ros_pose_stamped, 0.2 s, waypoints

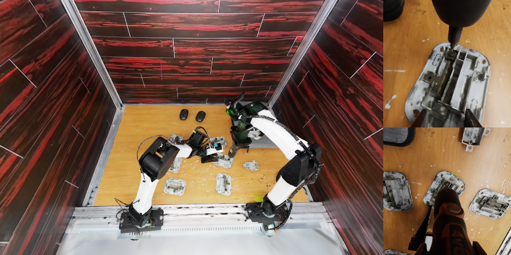R 272 -172 191, -3 -1 -100, -99 -12 3, 43. L 287 -94 23, -8 -81 -58, -100 9 2, 32. Camera -109 90 862, 60 -5 -80, -7 -100 1
right_pose: {position: {x: 0.2721, y: -0.1724, z: 0.1914}, orientation: {x: 0.749, y: -0.662, z: -0.008, w: 0.012}}
right_gripper: {position: 0.0430}
left_pose: {position: {x: 0.2870, y: -0.0941, z: 0.0226}, orientation: {x: 0.602, y: -0.653, z: 0.304, w: 0.345}}
left_gripper: {position: 0.0321}

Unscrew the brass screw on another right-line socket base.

right_pose: {position: {x: 0.2718, y: -0.1710, z: 0.1878}, orientation: {x: 0.749, y: -0.663, z: -0.010, w: 0.014}}
right_gripper: {position: 0.0000}
left_pose: {position: {x: 0.2796, y: -0.0811, z: -0.0031}, orientation: {x: 0.625, y: -0.649, z: 0.272, w: 0.338}}
left_gripper: {position: 0.0318}
